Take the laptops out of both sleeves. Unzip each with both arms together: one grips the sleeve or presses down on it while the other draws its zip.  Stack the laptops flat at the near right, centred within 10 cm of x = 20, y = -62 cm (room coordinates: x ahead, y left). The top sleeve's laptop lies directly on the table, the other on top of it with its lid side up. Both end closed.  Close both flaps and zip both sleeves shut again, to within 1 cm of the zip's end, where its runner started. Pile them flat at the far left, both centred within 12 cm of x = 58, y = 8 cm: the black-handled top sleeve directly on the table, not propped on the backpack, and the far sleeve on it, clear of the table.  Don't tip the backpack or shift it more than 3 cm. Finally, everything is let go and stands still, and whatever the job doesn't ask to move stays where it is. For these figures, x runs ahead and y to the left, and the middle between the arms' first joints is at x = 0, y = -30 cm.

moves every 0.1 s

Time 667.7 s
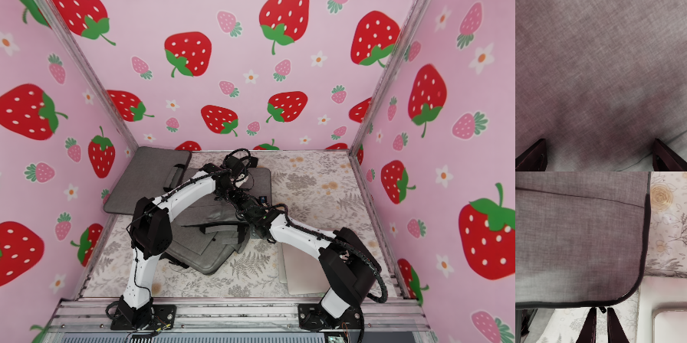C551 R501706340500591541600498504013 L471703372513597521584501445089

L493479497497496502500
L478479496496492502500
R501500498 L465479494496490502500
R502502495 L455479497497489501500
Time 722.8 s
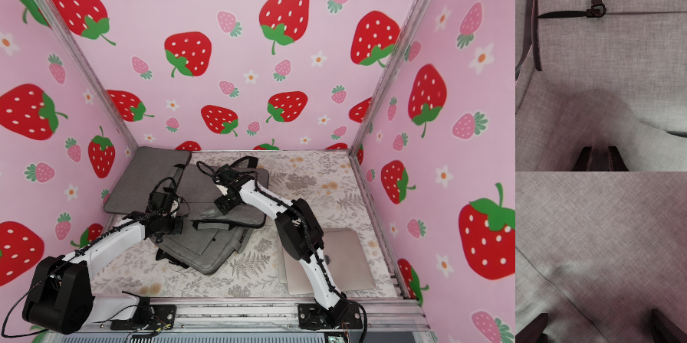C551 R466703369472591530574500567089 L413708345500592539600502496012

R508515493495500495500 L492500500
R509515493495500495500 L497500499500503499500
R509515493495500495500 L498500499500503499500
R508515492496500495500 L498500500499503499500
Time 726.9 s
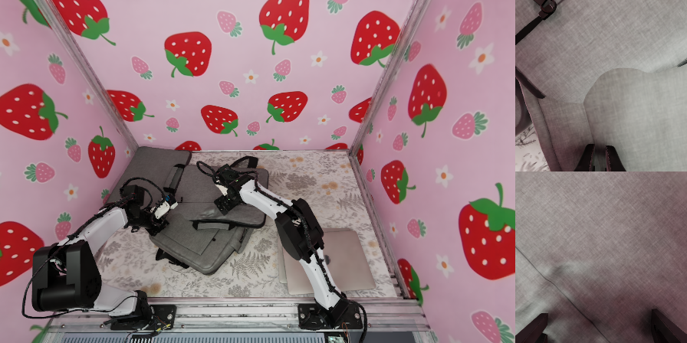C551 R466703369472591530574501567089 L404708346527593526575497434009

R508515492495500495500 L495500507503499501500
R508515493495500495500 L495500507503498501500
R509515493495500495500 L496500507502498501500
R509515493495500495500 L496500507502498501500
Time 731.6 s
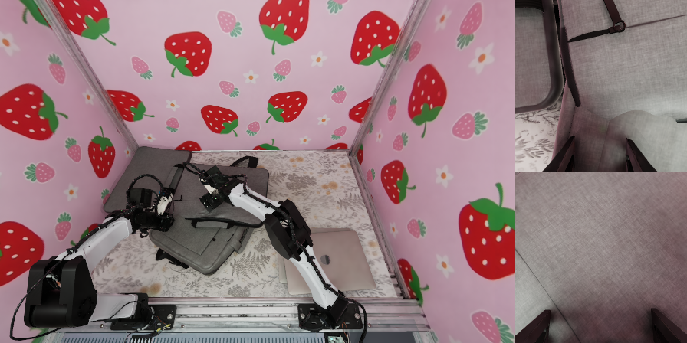C551 R448703375458581541570501571089 L405706350511590542597500475043

R499505496 L500508492495500501500
R499505496 L500507492495500501500
R499506496 L500506493496500501500
R499505496 L500503495
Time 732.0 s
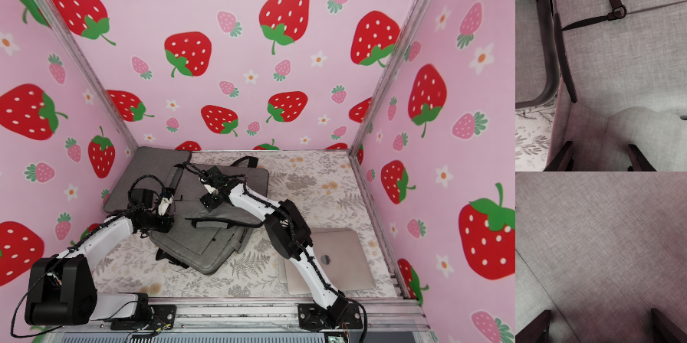C551 R448703375458581541570501571089 L405707349510591540597500475043

R499505496 L500502497
R499505496
R499505496
R499505496
R499505496
R501508496 L500500501
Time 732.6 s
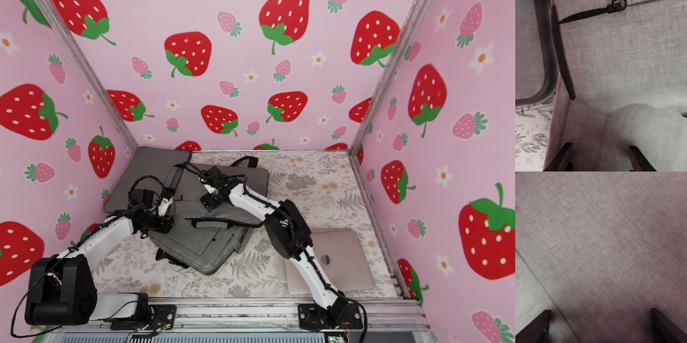C551 R448703375458581541570501571089 L405707348510592538597500475043

R503510496 L501500502500502500500
R505512496 L501500503
R506514495 L501500504501503500500
R506514495498500497500 L501498504501503499500
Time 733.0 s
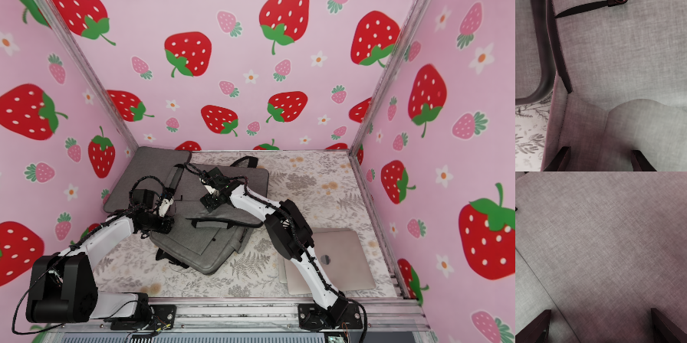C551 R448703375456579542570501571089 L405709347510592537597500474043

R505513496498500497500 L501496505502503499500
R505513496498500496500 L502496505502503499500
R506513496497500496500 L502495505502503499500
R506514495497500496500 L502495505502503499500
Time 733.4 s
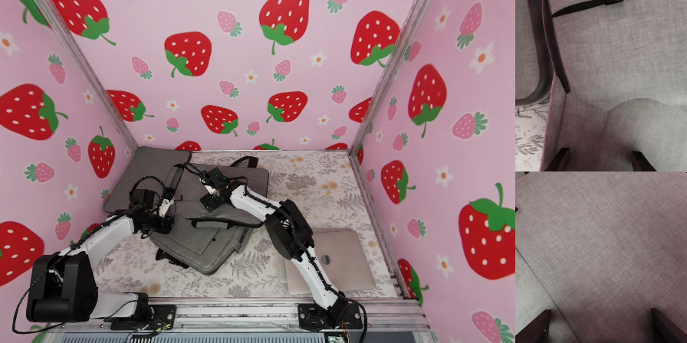C551 R448703375456579542570501571089 L405709347510592537596500473043

R506513496497500496500 L502495505502502499500
R505513496497500496500 L502495505
R505513496498500496500 L501496504
R506513496498500496500 L500497503
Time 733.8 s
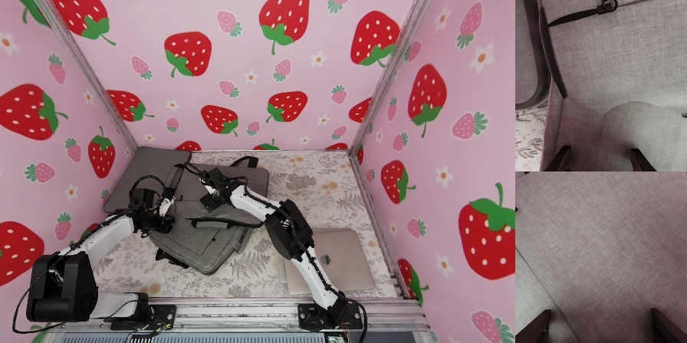C551 R448703375456579542570501571089 L406708348512592537596499471043

R506513496498500496500 L499498502
R506513496497500496500 L499498502
R506514495497500496500 L499499502
R506513496497500496500
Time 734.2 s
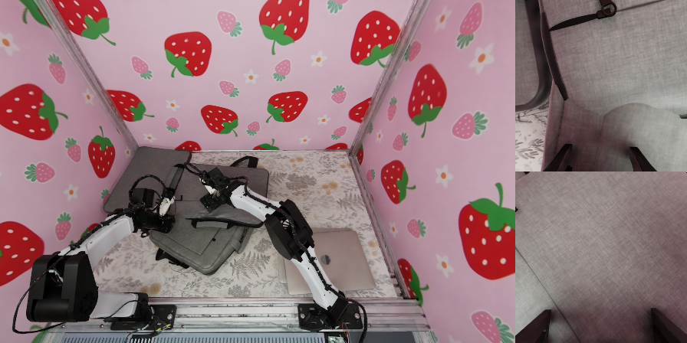C551 R448703375456579542570501571089 L406708348512592538596499471043

R506513496497500496500
R506513496497500496500
R505513496497500496500 L499500500500500500466
R506513496497500496500 L499500500500500500466
R506513496497500496500 L499500500500500500481
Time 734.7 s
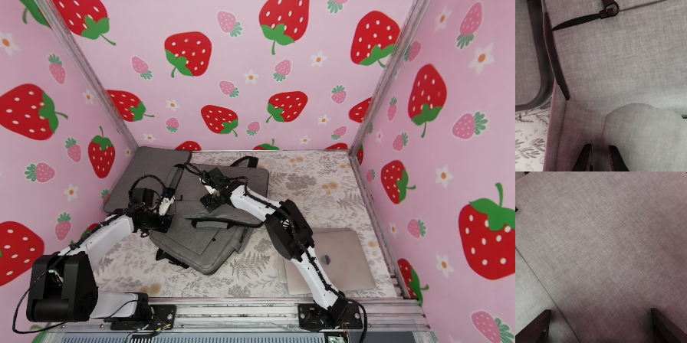C551 R448703375456579542570501571089 L405708349512592538596500472013

R506513496497500496500
R506513496497500496500
R506513496497500496500
R506513496497500496500 L501500500500500500506
R506513496497500496500
R506513496497500496500
R506513496497500496500
R506513496497500496500
R505513496497500496500
R506513496497500496500
R506513496497500496500
R506513496497500496500
R506513496497500496500
R506513496497500496500
R506513496497500496500
R506513496497500496500
R506513496497500496500 L498500500
R506514496497500496500 L497500501
R506514496497500496500 L497500501500505500500
R506514496497500496500 L496500502500509500500
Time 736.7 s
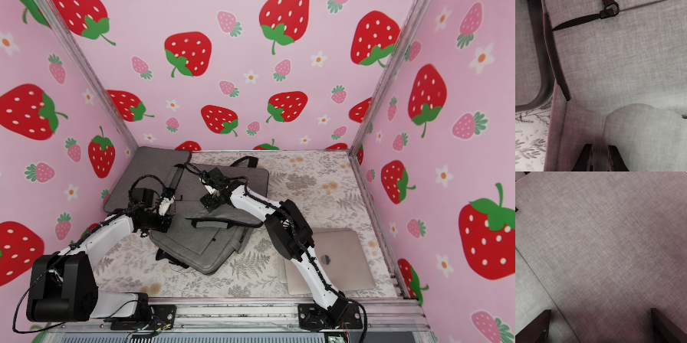C551 R448703375456579542570501571089 L405708349512592538596500471012

R506514496497500496500 L495500502500513500500
R506514496497500496500 L496501501500516500500
R506514496497500496500 L498501501500518500500
R506514496497500496500 L500501500500519499500
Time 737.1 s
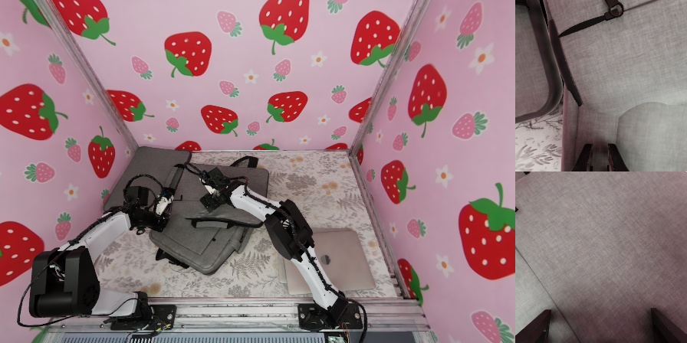C551 R448703375456579542570501571089 L402708350515592537592500461012

R506514496497500496500 L501501499500519499500
R506514496497500496500 L502501499500520499500
R506514495497500496500 L502501498500520499500
R506514496497500496500 L502501498499520499500
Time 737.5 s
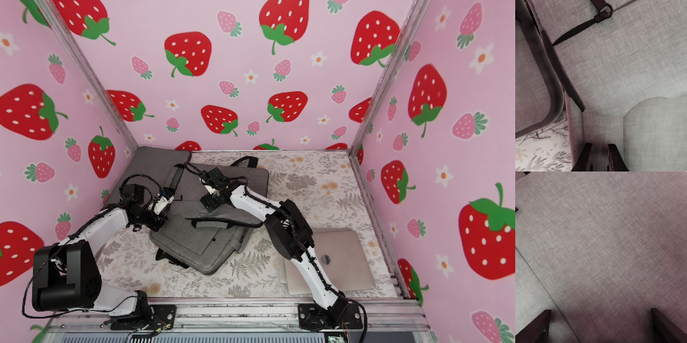C551 R448703375456579542570501571089 L401708351520592534586500448013

R506514495497500496500 L503501497499516499500
R506514495497500496500 L503501497499511499500
R506514495497500496500 L504501497500507498500
R506514495497500496500 L504501496500505498500
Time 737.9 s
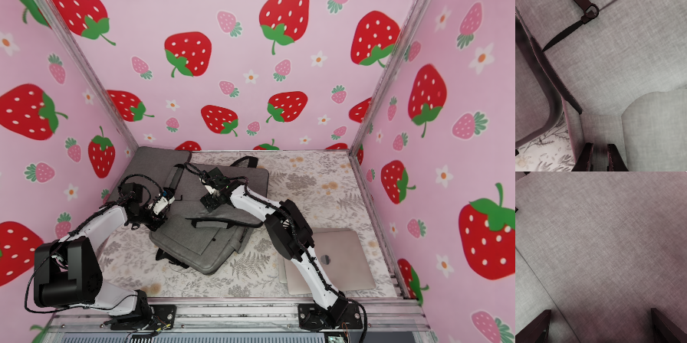C551 R448703375456579542570501571089 L401708351523592533581501442012

R506514496497500496500 L504501496499504498500
R506514495497500496500 L504501496499504498500
R506514495497500496500 L504501497499503498500
R506514496497500496500 L504501497499503498500
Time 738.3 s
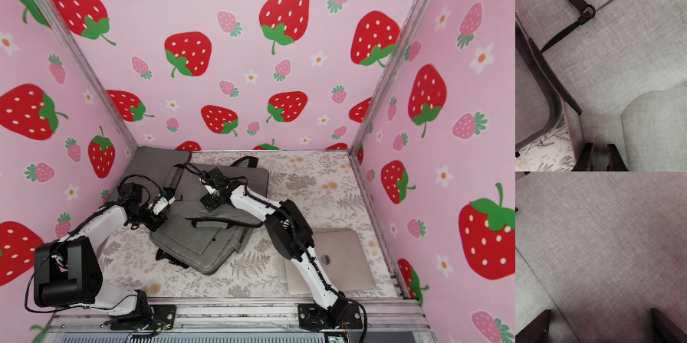C551 R448703375456579542570501571089 L401708351524591533580501440012

R507514496497500496500 L503501497
R507514495497500496500 L503501497
R506514495497500496500 L503500497
R506514495497500496500 L502501497
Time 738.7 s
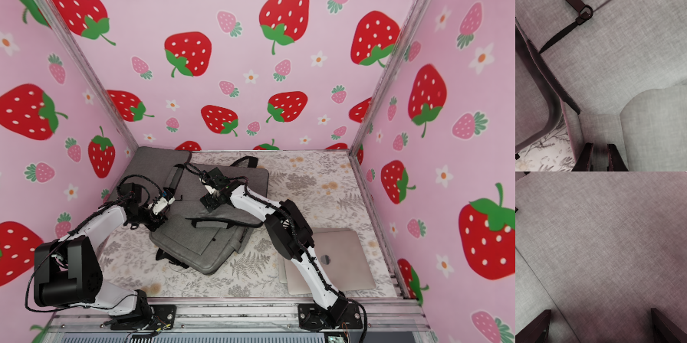C551 R448703375456579542570501571089 L401708351525591533579500438012

R506514495497500496500 L502500497
R506514496497500496500 L501500498
R507514495497500496500
R507514496497500496500
R506514495497500496500 L501500499
R506514495497500496500 L501500499
R506514495497500496500
R507514495497500496500
R507514495497500496500
R506514496497500496500 L500500500499504500500
R506514495497500496500 L499500501500509500500
R506514495497500496500 L498500502500513500500
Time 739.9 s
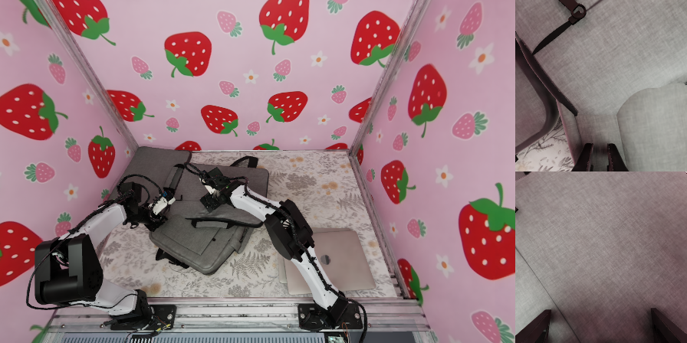C551 R448703375456579543570501571089 L401708351527592530576498435012

R506514495497500496500 L498500502501515500500
R506514495497500496500 L497500504502517501500
R507514495497500496500 L497500504502518501500
R506514495497500496500 L496500506503519502500
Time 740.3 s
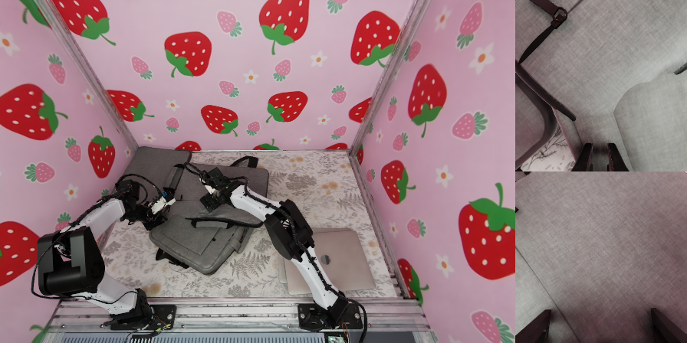C551 R448703375456579543570501571089 L401708351533591524567496426013

R507514495497500496500 L496501506503519502500
R507514495497500496500 L496501506503519502500
R507514495497500496500 L496501507504520502500
R507514495497500496500 L496500507504520502500
